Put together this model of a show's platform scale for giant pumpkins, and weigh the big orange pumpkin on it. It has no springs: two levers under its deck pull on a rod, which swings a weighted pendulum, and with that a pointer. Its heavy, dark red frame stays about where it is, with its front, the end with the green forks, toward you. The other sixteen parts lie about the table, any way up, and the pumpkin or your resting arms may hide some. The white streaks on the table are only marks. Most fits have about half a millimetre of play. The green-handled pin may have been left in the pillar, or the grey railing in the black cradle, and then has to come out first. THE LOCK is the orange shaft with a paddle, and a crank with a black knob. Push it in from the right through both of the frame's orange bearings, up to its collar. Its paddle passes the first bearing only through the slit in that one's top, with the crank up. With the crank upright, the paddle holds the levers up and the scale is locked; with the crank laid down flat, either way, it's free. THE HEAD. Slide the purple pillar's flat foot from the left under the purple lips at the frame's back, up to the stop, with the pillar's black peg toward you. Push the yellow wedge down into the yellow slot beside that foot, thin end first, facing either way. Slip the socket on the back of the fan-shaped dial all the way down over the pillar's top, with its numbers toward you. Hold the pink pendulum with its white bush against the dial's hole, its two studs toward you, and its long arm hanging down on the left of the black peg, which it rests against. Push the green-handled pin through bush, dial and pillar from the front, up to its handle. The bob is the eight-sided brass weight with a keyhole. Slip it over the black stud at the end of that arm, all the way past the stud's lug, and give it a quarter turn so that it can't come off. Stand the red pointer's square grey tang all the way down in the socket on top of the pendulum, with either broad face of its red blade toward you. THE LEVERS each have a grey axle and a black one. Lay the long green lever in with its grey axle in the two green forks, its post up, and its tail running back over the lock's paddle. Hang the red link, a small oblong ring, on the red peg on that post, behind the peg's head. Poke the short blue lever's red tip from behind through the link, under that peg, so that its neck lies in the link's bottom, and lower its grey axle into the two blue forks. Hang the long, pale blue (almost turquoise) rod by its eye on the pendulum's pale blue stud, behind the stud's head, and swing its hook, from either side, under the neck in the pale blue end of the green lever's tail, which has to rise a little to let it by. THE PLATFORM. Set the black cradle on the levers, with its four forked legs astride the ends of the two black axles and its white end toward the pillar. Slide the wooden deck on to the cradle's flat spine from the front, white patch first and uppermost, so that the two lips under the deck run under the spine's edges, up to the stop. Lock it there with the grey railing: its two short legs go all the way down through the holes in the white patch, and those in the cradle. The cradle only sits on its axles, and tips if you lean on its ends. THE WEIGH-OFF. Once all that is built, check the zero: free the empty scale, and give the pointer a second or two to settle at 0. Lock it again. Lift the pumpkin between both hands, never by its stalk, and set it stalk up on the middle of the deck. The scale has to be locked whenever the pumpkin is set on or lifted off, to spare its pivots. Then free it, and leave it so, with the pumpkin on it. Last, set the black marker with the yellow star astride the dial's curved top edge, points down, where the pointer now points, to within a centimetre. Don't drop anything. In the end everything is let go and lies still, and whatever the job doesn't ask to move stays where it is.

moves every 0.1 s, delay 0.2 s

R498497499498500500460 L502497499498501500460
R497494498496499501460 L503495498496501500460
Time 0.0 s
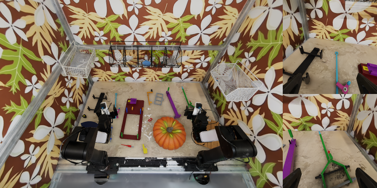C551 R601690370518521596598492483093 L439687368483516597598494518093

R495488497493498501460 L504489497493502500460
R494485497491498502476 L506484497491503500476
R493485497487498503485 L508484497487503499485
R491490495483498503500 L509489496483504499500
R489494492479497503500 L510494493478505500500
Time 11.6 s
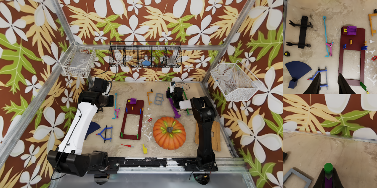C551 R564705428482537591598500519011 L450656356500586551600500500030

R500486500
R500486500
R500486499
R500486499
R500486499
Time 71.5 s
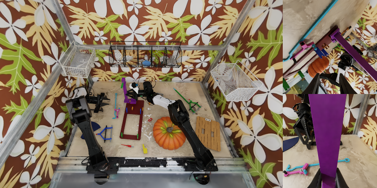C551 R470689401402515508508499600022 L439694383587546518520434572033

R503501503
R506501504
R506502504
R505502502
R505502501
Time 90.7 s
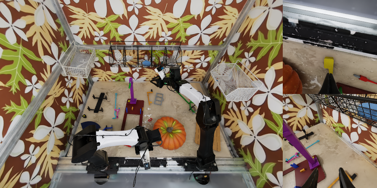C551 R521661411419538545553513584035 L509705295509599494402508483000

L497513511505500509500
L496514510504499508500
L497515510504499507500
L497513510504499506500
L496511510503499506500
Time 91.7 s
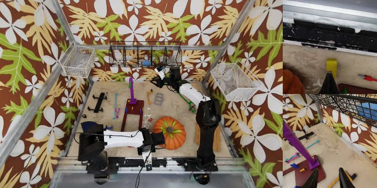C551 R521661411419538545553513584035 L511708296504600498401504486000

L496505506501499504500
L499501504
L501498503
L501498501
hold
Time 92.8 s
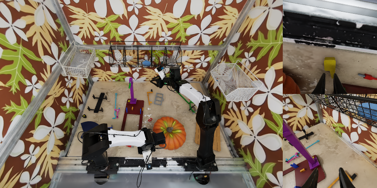C551 R521661411419538545553513584035 L510710299500600500401500484039

L498517500
L498516499
L499514499
L498515499
L498514499
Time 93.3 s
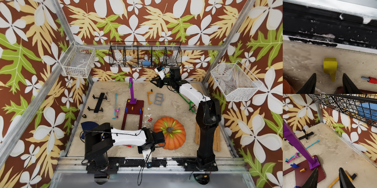C551 R521661411419538545553513584035 L510714300500600501401500483045

L498514499
L498513499
L498512499
L497509499
L497507499
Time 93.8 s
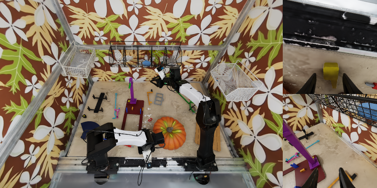C551 R521661411419538545553513584035 L510718300500600501401501483045

L496506498
L496506498
L495506498
L496504499
L499502499
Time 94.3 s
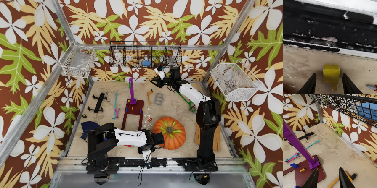C551 R521661411419538545553513584035 L509719300500600501401500483045

hold
hold
L499500500500500500460
L499500500500500501460
L499500500500500501476
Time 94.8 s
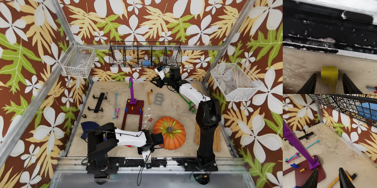C551 R521661411419538545553513584035 L509719300501600501401501483025

L500500499499500501476
L499500500499500501476
hold
hold
hold
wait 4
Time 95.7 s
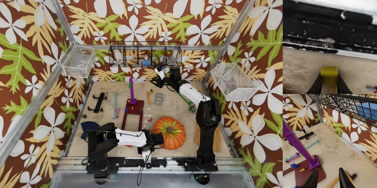C551 R521661411419538545553513584035 L509719300500600501401500484025

L500491499
L499481499
L495465504500497499490
L491451509501494497490
L480441516501488496490
L471440521501484496490
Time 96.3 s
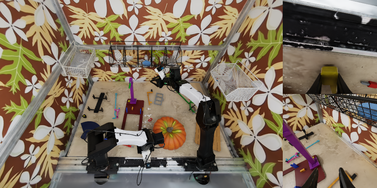C551 R521661411419538545553513584035 L507714301497600500402497482025

L464452521500482498490
L462464519500482500490
L465472517499484500490
L466477519500484499490
L467478522501483498490
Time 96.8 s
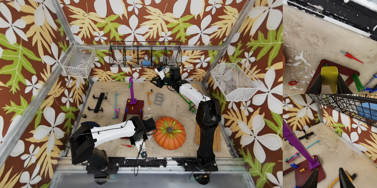C551 R521661411419538545553513584035 L494698310498600500408498461025

L468481521502485497490
L468485521502485497490
L468488523502486497490
L469491522502486497490
L469494521502487497490
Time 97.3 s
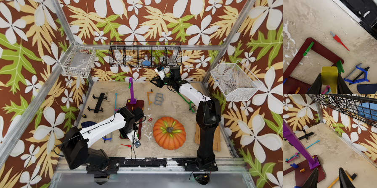C551 R521661411419538545553513584035 L479693320497600499421497439025

L469496522502487497490
L471497521503487497490
L470500522503487498490
L470503523503487498490
L471506525503487498490
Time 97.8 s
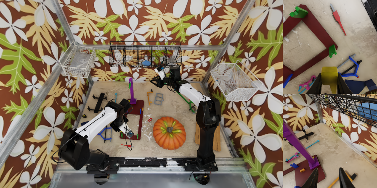C551 R521661411419538545553513584035 L465693329497600497436496423025

L472509527503487498490
L472510529504487498490
L472510530505487498490
L471510532506487498490
L471510534506487498490
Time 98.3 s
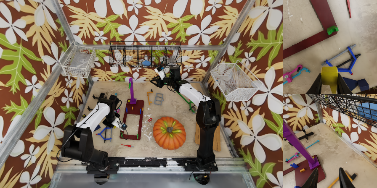C551 R521661411419538545553513584035 L450698336498600494454493411025

L471510536507487499490
L471512537507487499490
L471514536507487499490
L473514534507488500490
L482509528507492500490
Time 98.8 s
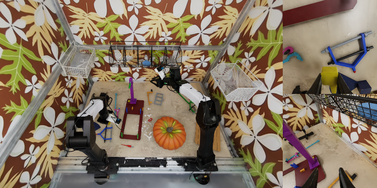C551 R521661411419538545553513584035 L437705345500600492473493404025

L486508525507493500490
L487507523507493500490
L486508522507492500490
L488507520507492501490
L492503518507493501490
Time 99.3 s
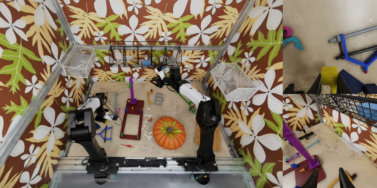C551 R521661411419538545553513584035 L430711350501600493482493402025

L495502516506495501490
L497503513506496501490
L497505512505497500490
L497506511505498500490
L498508509504498500490
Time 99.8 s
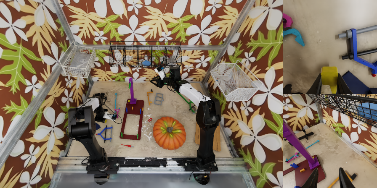C551 R521661411419538545553513584035 L429714352500600495486495401025

L499507507504498500490
L499504506504498500490
L500502504503498500490
L500501504503498500490
L500501503
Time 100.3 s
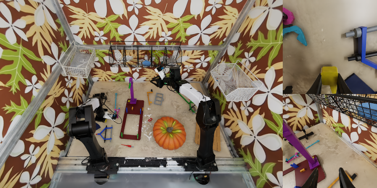C551 R521661411419538545553513584035 L428716354500600497486497401025

L500501503
L500500503
L500499503
L500499502
hold
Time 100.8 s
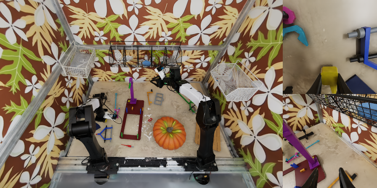C551 R521661411419538545553513584035 L428717354500600498488498401025

hold
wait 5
L501501501
L503503501
L504506502
L505506502
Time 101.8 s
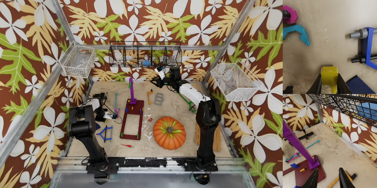C551 R521661411419538545553513584035 L428717354500600499488499401025

L504507502
L503509502
L503508501
L503507501
L504507501
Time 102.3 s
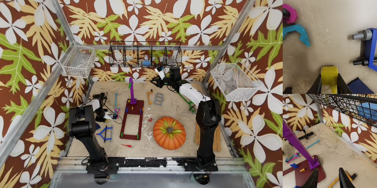C551 R521661411419538545553513584035 L428718355500600500490500401025

L504506500
L504506499
L504506499498502500490
L503506499
L501505499
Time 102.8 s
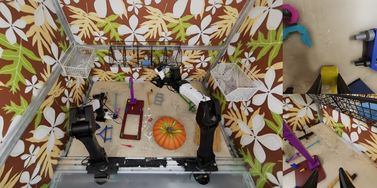C551 R521661411419538545553513584035 L429718355500600500489500401025

L500502500
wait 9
L500502500499500500516
L500502500499500500516
L500502500499500500514
L500500500
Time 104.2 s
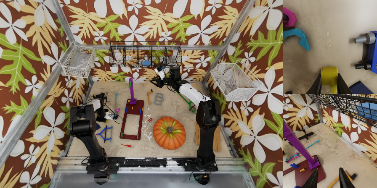C551 R521661411419538545553513584035 L429720355500600498488498401038

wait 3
L500491500500500500507
L500482500500500500506
L502477501501500501500
L503474501501500503500
L503475500502500508500
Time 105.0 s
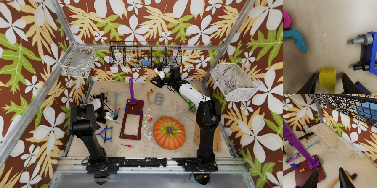C551 R521661411419538545553513584035 L429719355500600497488497401045

L502476500504499513500
L500476501506498519500
L498476500507497523500
L497480498507496525500
L496482498508495526500
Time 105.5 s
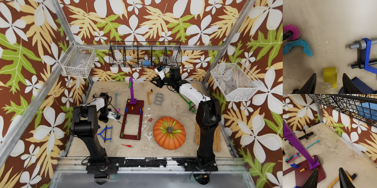C551 R521661411419538545553513584035 L434716355487599497484495401045

L492483500508494520500
L492482502509494519500
L493481503509495520500
L494482502509495520500
L496484500507496518500
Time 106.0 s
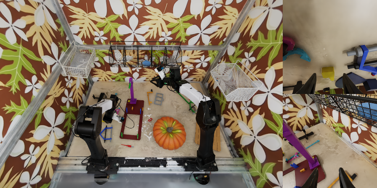C551 R521661411419538545553513584035 L435714354466594500485494401045

L491487498505495513500
L489490497503496509500
L490490497502496506500
L492491497502497504500
L493491497502498504500
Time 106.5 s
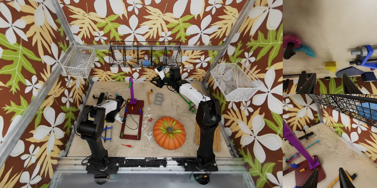C551 R521661411419538545553513584035 L436712355452588504487498401045

L493492497501498503500
L494492497501498503500
L496493498
L498494499
L499495501
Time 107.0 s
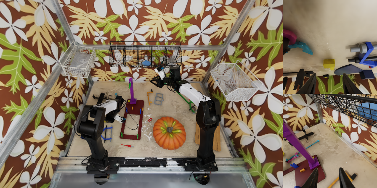C551 R521661411419538545553513584035 L435711354449586503489497401045

L500496502
L500497501
hold
hold
hold
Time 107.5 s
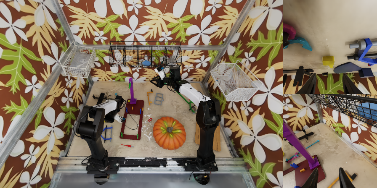C551 R521661411419538545553513584035 L435710354449586504489498401045

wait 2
L495507501
L491512501501500500500
L489515502
L490515505
L493513508
L494513507
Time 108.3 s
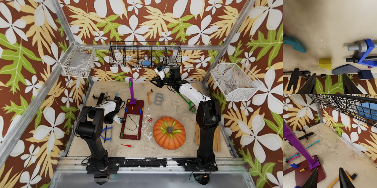C551 R521661411419538545553513584035 L432713353449586503491499400045

L495514505
L496513504
L496514504
L495515503
L494515502
